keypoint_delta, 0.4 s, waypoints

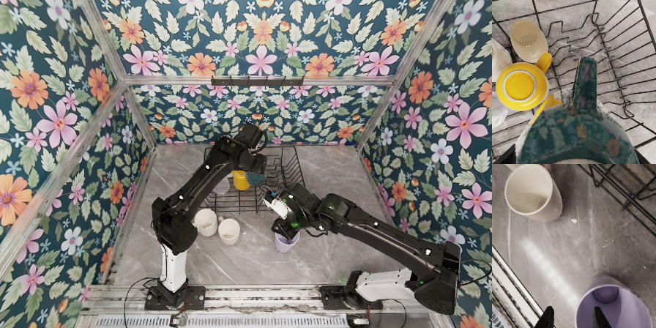R 108 699 303, -44 87 19, 66 17 74, 30. L 31 647 518, 28 85 44, 94 -15 -30, 77. Camera 899, 0 77 63, 100 0 0

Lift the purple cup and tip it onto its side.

R473512482622541458593519477 L496530493426535482503505465
